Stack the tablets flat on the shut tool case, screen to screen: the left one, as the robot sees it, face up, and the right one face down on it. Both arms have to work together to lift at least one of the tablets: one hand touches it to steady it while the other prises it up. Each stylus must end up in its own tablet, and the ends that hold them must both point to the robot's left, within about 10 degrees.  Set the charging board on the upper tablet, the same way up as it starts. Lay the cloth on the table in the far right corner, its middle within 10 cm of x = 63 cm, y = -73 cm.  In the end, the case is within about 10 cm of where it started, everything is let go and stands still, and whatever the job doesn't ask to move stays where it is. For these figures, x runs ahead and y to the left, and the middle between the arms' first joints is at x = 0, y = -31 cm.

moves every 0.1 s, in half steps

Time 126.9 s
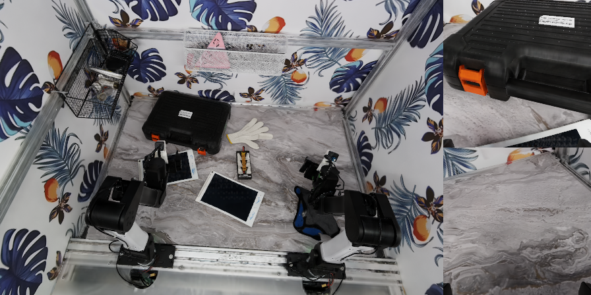C558 R607716367525539589594513467093 L445715377497535594600502502093

R489480489494486495487 L492488479
R478460476491470493487 L482474458
R465440466487458489480 L477468447494502497500
R460442460483450488486 L475468453490502495500
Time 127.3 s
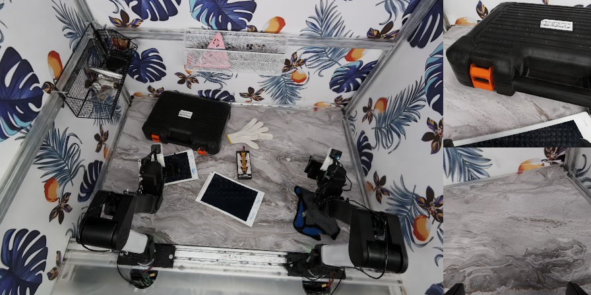C558 R605706364517537591597510478071 L443710371497533594600501502093

R450464457473446487480 L476492457480504496495
R446474458469444489487 L478518454468506495495
R429480465471444489484 L480534454460506494493
R415488465473446489490 L482536456459508492495
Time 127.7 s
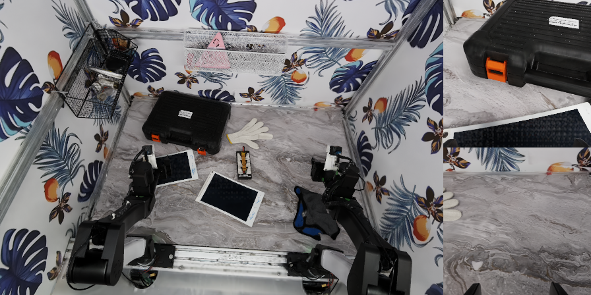C558 R600698360501543590600503497051 L438707366498540592600498503087

R402508474475454491489 L487528465463508490494
R393516481479460494494 L491516471469508491500
R401516488484470496500 L494508475473510491500
R410510495488476495494 L494504477477510494495
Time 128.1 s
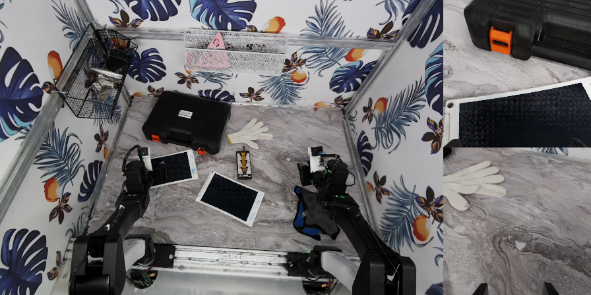C558 R582701357481554582598501522039 L435712360502555583600493502081

R415506504492482495494 L494500481479508494495
R417504508494486495500 L494498479479508494500
R447500509496492498500 L497494486484508494500
R449498511498494498495 L495492485486508495500
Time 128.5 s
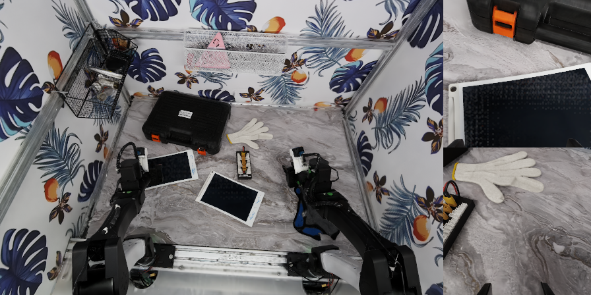C558 R569703356474558577595500533034 L433713357505563577599490501077

R441498512498494498495 L495492485484508494500
R418500512496488498500 L492490483484508494500
R441496512500492498500 L495486489488508497500
R444492517500494498494 L497490488488508497492
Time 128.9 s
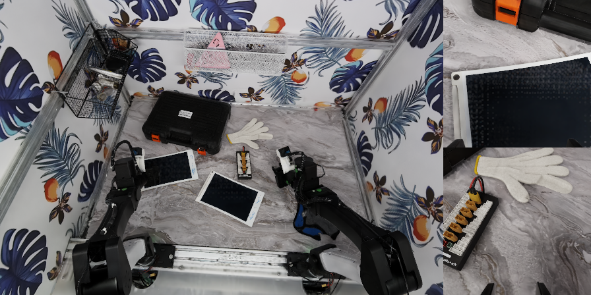C558 R558706356469561573592499540029 L431713355508569572599488501076

R438494516500494498494 L497492486486508495492
R416494518500488500500 L492490483484506494500
R438494514500492500500 L493490487486506495500
R440494514502494500495 L495494485484508494500
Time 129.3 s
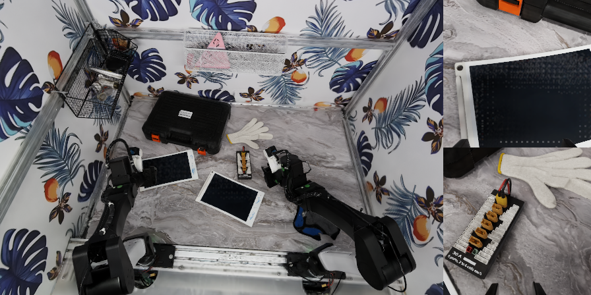C558 R547708357465564568588499547024 L429713353510573568599485501070

R432492515502492500495 L496498481483508492500
R412496515500488500500 L492496479481508492500
R434492516500492502500 L495494485486508495500
R436494516500492500494 L498494484484508494492
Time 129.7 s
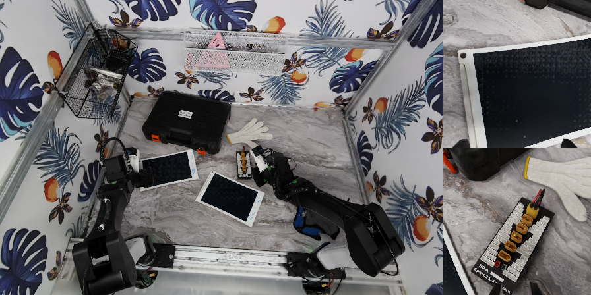C558 R535709358461565565585499553019 L427713351512578561599483501068

R432496513500492500494 L498496482485508492492
R412502511498488500500 L492494479483508492495
R435502508498492500500 L496494483487506493500
R437504508496492500495 L498494482485508492500
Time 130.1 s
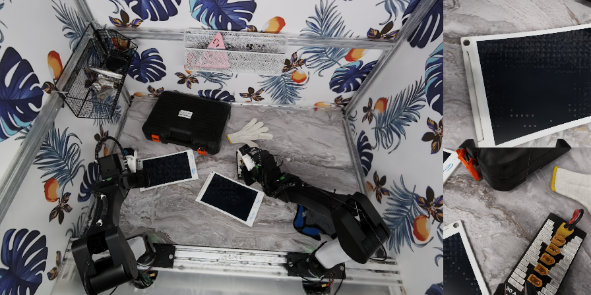C558 R524710358456566561581499559014 L425714348515582556598481502062

R433504509496490498495 L498494480483508492500
R415508510494486497500 L494492479481508490500
R435508504496490498500 L498492484487508493500
R436510500494490497500 L500494480485508492492
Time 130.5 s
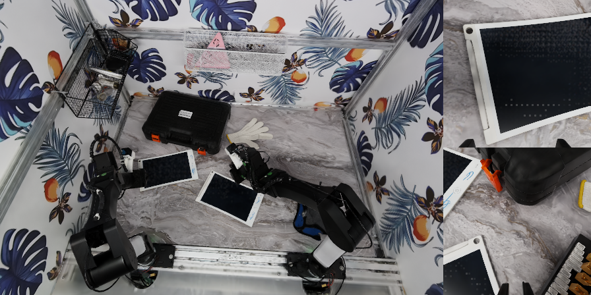C558 R513711360453568557577499564010 L423714346518585549598479502060

R432512499492488495500 L498496478483508490492
R417512504492486495500 L494494477483506490500
R434510499494488497500 L498492482485506490500
R446514497494488497489 L502492480487506491500
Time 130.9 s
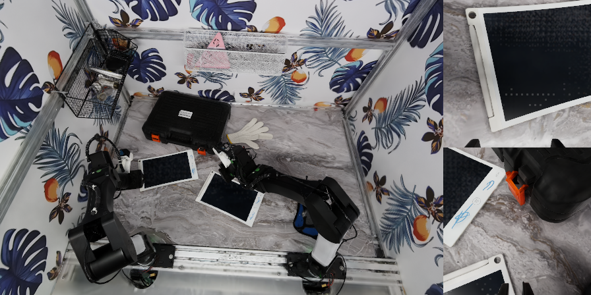C558 R502712361451569553573499569010 L422715344520588543597477503054

R454514495494490495489 L504492482489506491500
R452512497494490497500 L502492484489506491500
R454510493494490497500 L503492486491506493500
R463508492494490497500 L503490490493506493500
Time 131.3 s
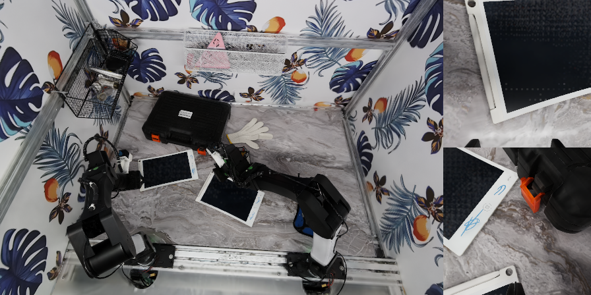C558 R497714361450570551571499571000 L421715342522590538597475503054

R468508495494492497500 L503490490493504493500
R471508493496492498500 L503490490493504493500
R471510493496492498500 L503490492495504493500
R471510491496492498500 L503490492495504493500
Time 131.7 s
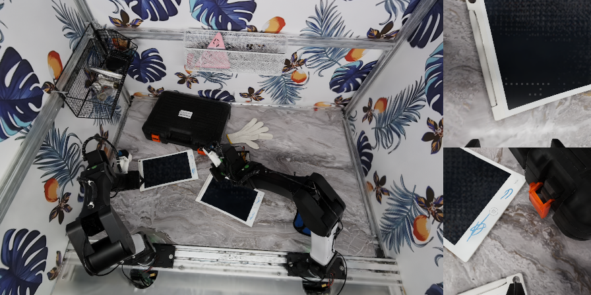C558 R493714362449571549569500572000 L420715342523590536597475503054

R471508493496492498500 L503490492495502493500
R477506494496492498500 L505490494495502493500
R482506494496494498500 L507490495497502494500
R489506493496494498500 L505490494497502494500
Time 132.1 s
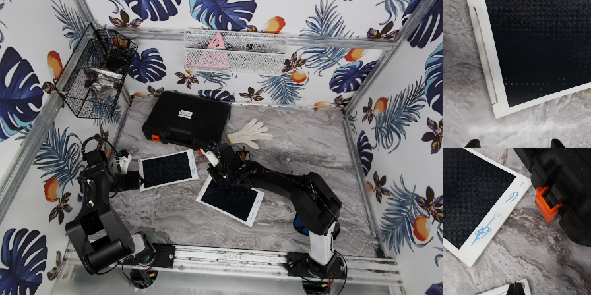C558 R491714362449572547568500573000 L420715341523591535597474503054

R489506493498494498500 L504490496499502494500
R489506493498494500500 L504490496
R489506493 L506494497
R490504495 L504498498
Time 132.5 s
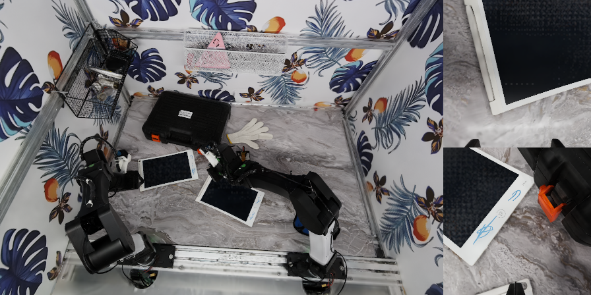C558 R490715361448572546567501574000 L421714341526590534596472502054

R492502495
R496498498
R498498500
hold
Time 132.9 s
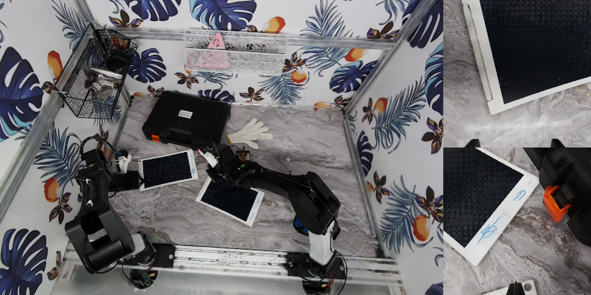C558 R490715361448572545566501575000 L421714341526590534596471502054

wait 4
R485518509 L491514511486508499500
R470532517 L484530521475518493500
R456546522 L477544526463524490500
R451548523 L480550516457528490500
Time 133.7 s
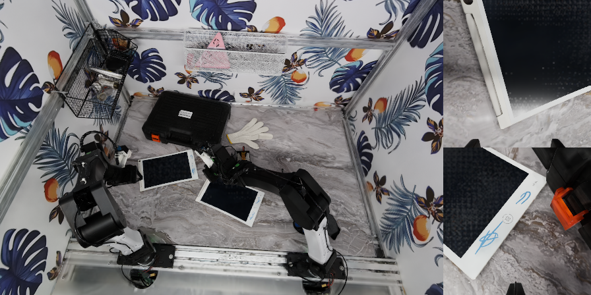C558 R486720362448573544565501576000 L418717346531592524595468500054

R455538524 L487546505459528492500
R459528526 L492542497460528494500
R469520525504502504500 L501540486468522495500
R474516522504502504500 L508538481474518495500
